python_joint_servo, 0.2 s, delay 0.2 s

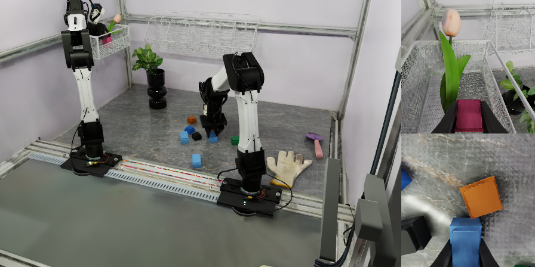R joints 39 105 65 -36 2 6, 291 -74 20, 20 13 -97, 54 -84 0, 31. L joints 35 102 111 -40 38 20, 459 503 359, 90 -12 -42, -13 -99 1, 31. Camera -901 -447 735, 82 29 -49, 33 -94 0
right.servo_j([0.685, 1.840, 1.127, -0.626, 0.028, 0.103])
right.gripper.move(0.031)
left.servo_j([0.616, 1.779, 1.930, -0.696, 0.656, 0.352])
left.gripper.move(0.031)

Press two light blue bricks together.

right.servo_j([0.765, 1.803, 1.286, -0.825, 0.052, 0.209])
right.gripper.move(0.014)
left.servo_j([0.607, 1.764, 1.923, -0.690, 0.651, 0.357])
left.gripper.move(0.014)
